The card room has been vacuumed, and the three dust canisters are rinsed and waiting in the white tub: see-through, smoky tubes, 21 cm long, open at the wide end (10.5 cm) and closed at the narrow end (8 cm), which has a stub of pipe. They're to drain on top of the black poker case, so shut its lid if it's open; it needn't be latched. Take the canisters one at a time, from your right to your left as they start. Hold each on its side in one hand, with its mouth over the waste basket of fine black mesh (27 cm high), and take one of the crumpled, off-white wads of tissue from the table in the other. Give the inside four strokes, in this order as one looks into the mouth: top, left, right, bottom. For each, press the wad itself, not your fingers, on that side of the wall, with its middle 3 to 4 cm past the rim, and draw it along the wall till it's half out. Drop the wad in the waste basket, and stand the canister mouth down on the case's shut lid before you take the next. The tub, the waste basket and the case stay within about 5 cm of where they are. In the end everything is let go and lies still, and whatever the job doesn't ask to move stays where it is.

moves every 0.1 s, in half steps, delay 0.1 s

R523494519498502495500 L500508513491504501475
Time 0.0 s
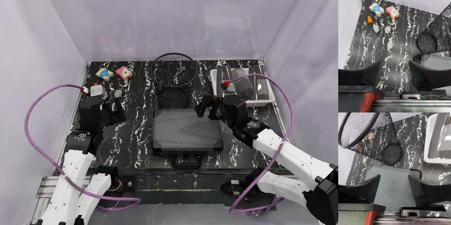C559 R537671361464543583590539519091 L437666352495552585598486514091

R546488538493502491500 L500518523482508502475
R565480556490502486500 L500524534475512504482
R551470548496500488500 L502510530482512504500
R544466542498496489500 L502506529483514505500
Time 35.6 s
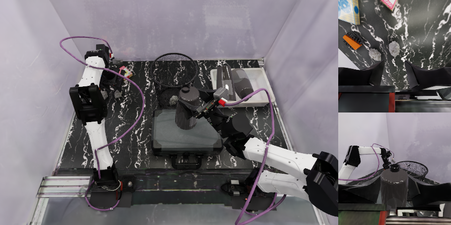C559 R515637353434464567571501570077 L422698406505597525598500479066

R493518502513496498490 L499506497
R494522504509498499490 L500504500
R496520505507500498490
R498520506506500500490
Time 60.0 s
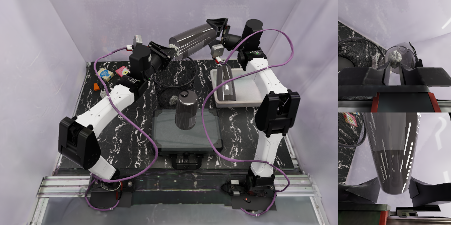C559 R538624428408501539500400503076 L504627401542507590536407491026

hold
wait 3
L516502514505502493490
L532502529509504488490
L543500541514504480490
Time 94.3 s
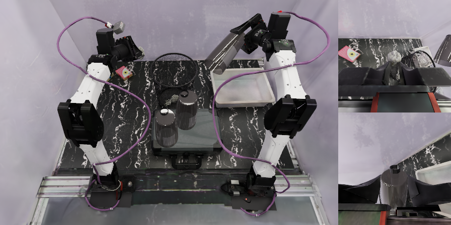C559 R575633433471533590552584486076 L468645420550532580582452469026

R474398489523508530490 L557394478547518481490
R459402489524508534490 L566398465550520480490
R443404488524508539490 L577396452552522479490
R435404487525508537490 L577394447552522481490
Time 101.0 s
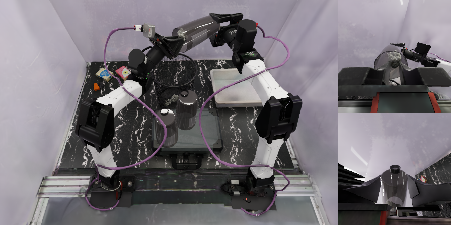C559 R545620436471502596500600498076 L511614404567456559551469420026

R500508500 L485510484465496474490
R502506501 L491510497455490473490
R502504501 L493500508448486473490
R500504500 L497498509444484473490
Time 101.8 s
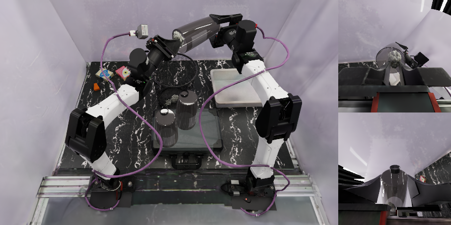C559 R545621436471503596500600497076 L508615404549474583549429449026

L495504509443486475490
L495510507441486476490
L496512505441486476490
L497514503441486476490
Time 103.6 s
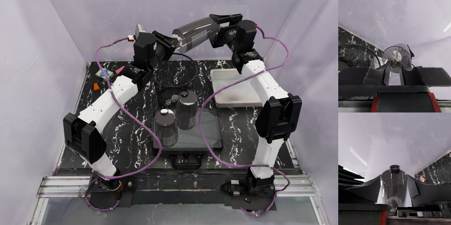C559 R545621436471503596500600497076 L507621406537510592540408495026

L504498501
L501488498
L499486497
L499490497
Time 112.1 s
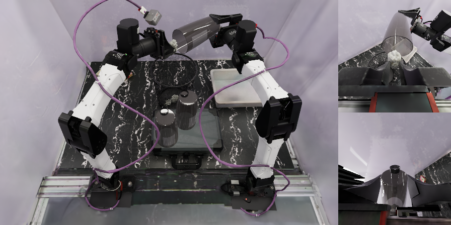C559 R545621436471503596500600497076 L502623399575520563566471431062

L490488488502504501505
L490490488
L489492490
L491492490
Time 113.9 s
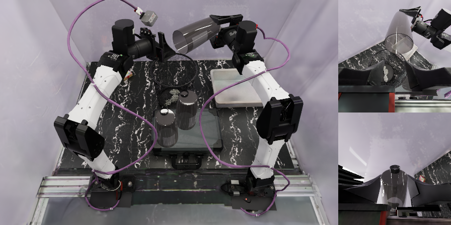C559 R545621432471504596503600497076 L495623397572522566569471434066

R486462416509496480490 L419500500499470497500
R486476416508496479490 L422502497499472497500
R487496414504498478490 L412508496497470497500
R490508435501498481490 L430502500499476497500
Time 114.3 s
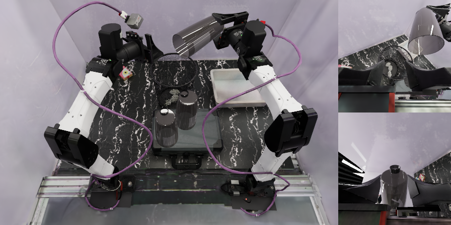C559 R544611419469498595509599505076 L483624396563523574577470444066

R490504433501498481490 L430498498501476496500
R492504429501498481490 L432500494503478497500
R492512418499500478490 L421506490501476498500
R490516435496498482490 L434500495503480499500
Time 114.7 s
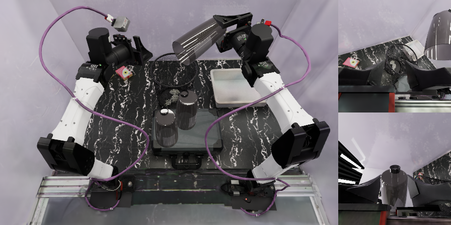C559 R544606408469495595515598510076 L472624394555523580582470452066

R491512431499498480490 L434494495505480498500
R493516431499498478490 L433500491503480499500
R494528423498500476490 L421508490503476499500
R492532440495500479490 L436504494503480499500
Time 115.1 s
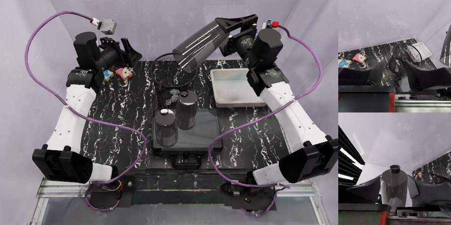C559 R543600396467492594520597515076 L461623392547521586587471460066

R493526438497500480490 L465502498503488499500
R495528437497500478490 L488502504503494499500
R494538428496498475490 L495506509
R493540444495498479490 L495508509
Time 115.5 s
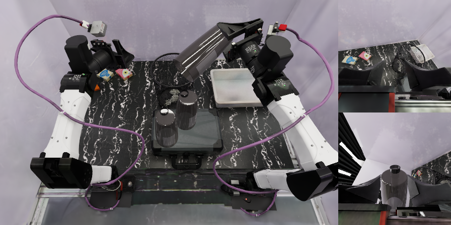C559 R543596384466489593526594521076 L457623391544520588588472462066

R494534440497498478490 L497506509
R494538440498500476490 L495506509
R490546433497498473490 L495504509
R493548449496500475490 L497502508
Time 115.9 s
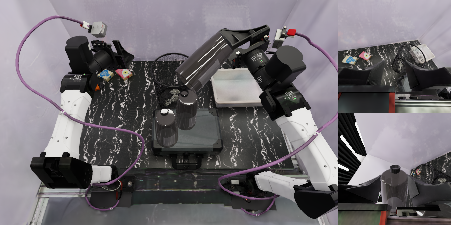C559 R543593372464485592531591527076 L457623391543520588589472463066

R496546447499500474490 L498502506
R496552445500500470490 L499502504
R493562438502500467490 L499504502
R491558454498500470490 L499504502
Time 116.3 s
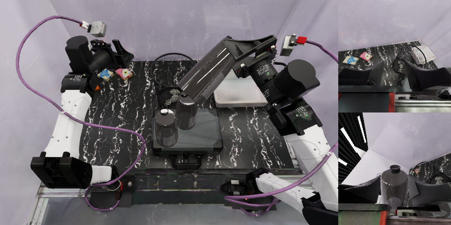C559 R543591359461481590537586534076 L456623392542519589589472464066

R496560452507500464490 L499504502
R496568454511502457490 L499504502
R493576468508502460490 L499504502
R489580471512502455490 L499504502
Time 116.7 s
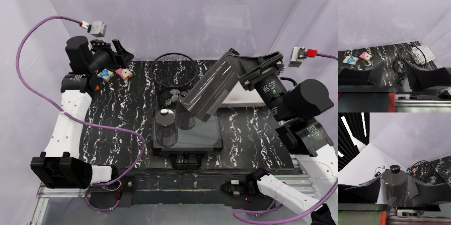C559 R544593347457477587546578543076 L456623392542519589589472464066

R493578474518504451490 L501504503
R489594477522504446490 L502504501
R488598481525504443490
R487594484531502443490
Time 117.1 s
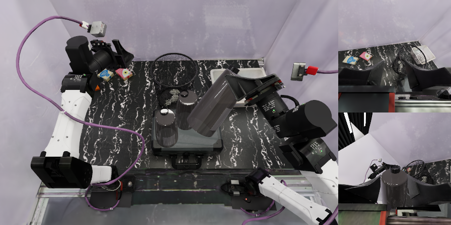C559 R544600339453474584558562552076 L456623392542519589589472464066

R486590486536500443490
R480592491538498443490
R475592493540496444490
R467600498541496445490
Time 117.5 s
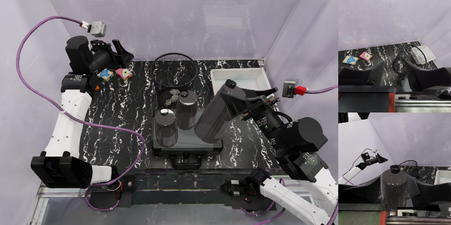C559 R545611336448471580571538559076 L456623392542519589589472464066

R463604503543494447490
R464608506541496453490
R468602507535496462490
R471586504532496469490
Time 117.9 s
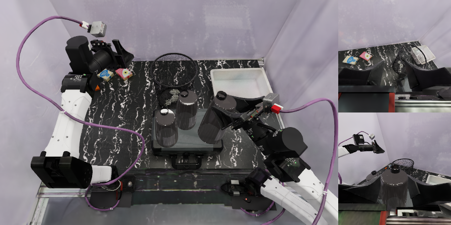C559 R541627337441470575576513564076 L456623392542519589589472464066

R476566502527496478490
R481554499521496484490
R485548499515496488490
R486548497508496490490
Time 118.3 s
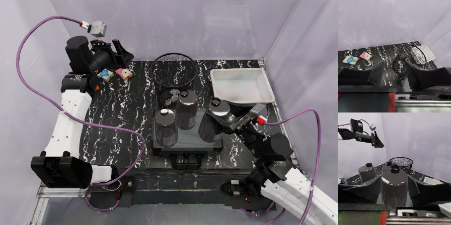C559 R540634337439466572576501565076 L456623392542519589589472464066

R486550497505494491490
R487550500501496492490
R487552500501496492490
R489550502499496491490
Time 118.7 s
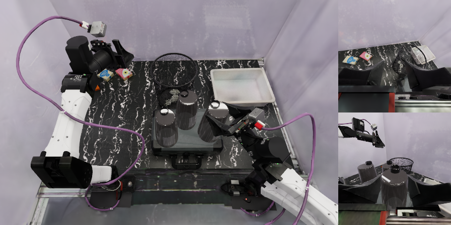C559 R539636337439464571576500565076 L456623392542519589589472464066

R494544506496500492490
R497538509493502495490
R498536510493502495490
R497538509493502495490
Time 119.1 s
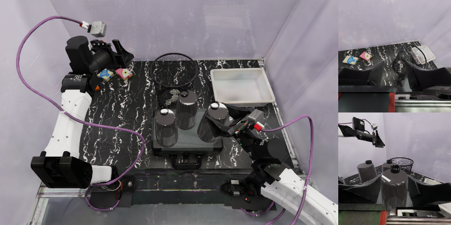C559 R539637337439463570576499565076 L456623392542519589589472464066

R495540509492502493490
R493542508492500493490
R495542509490502492490
R495542509492500493490
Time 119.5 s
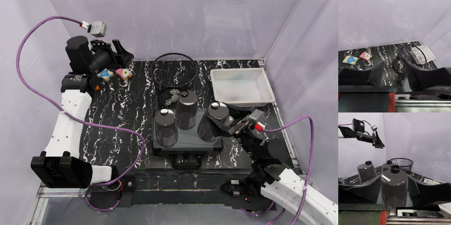C559 R540637337440462570576500565076 L456623392542519589589472464066

R495538509492500493490
R494530506494500494490
R495516502
R497506501
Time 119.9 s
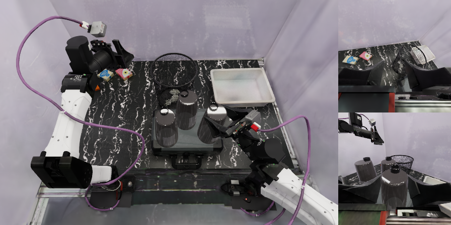C559 R539641338439466572576500565076 L456623392542519589589472464066

hold
hold
hold
R500502500498500499516
R500502500498500499516
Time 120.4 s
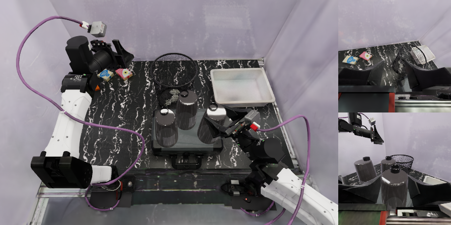C559 R539642338439466572576500565076 L456623392542519589589472464066

R500502500498500499515
hold
hold
hold
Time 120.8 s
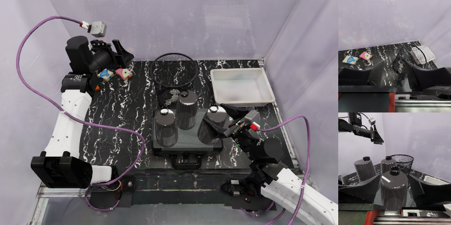C559 R539642338439467572576500565091 L456623392542519589589472464066

hold
R505464493502500501500
R512426485
R517402476
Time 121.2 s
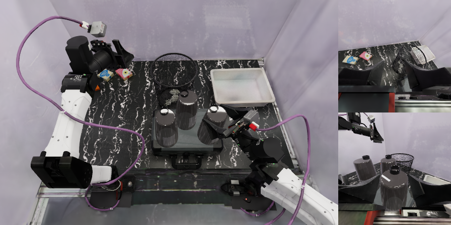C559 R539641337438469572576500565091 L456623392542519589589472464066

R522396470502498501500
R521428471493498495500
R520454475485500488500
R519460477484500486500
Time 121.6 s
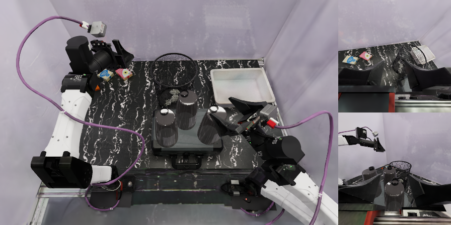C559 R543624333439465571576500565091 L456623392542519589589472464066

R520458475484500486500
R514474484489500490500
R507494492490500492500
R499514502492500493500
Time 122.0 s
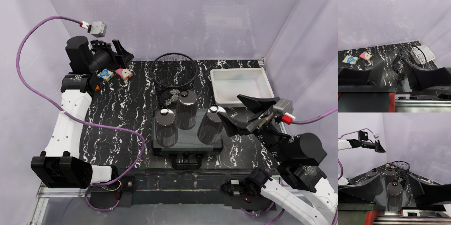C559 R546616329438470573576500565091 L456623392542519589589472464066

R497514501493498495500
hold
hold
R498494499
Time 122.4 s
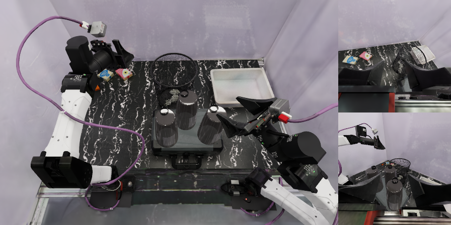C559 R546619330437474574576500565091 L456623392542519589589472464066

R498492499
R498492499
R498492499
R500494500
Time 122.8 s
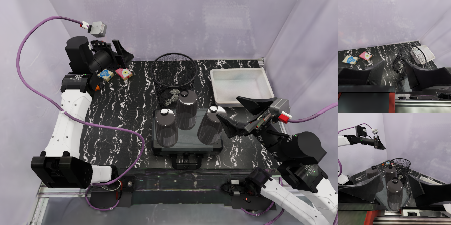C559 R546619329437474573576500565091 L456623392542519589589472464066

R500496500
hold
hold
hold
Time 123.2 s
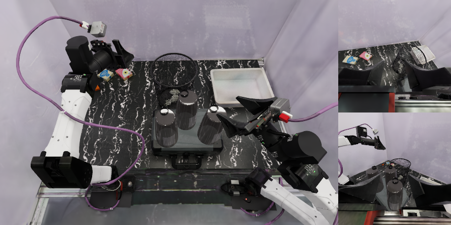C559 R546619329437474573576500565091 L456623392542519589589472464066

hold
hold
hold
hold
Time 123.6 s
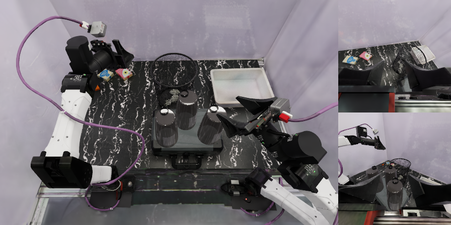C559 R546619329437474573576500565091 L456623392542519589589472464066

hold
hold
hold
hold
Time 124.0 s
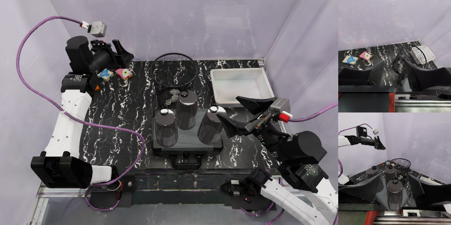C559 R546619329437474573576500565091 L456623392542519589589472464066

hold
hold
hold
hold
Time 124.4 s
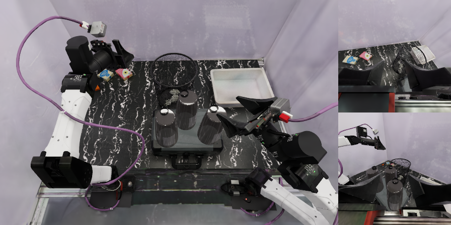C559 R546618329437474573576500565091 L456623392542519589589472464066

done
